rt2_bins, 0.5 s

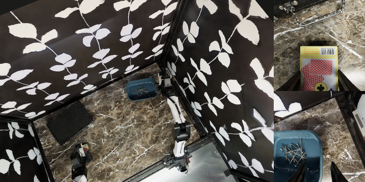R 519 -454 115, 54 -3 -84, -33 -93 -18, 42. L 357 262 22, 48 -10 -87, -21 -98 0, 66. Camera 266 -115 1415, 22 -13 -97, -49 -87 1

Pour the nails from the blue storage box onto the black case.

0 129 133 86 128 128 128 142 127 128 146 128 129 128 40
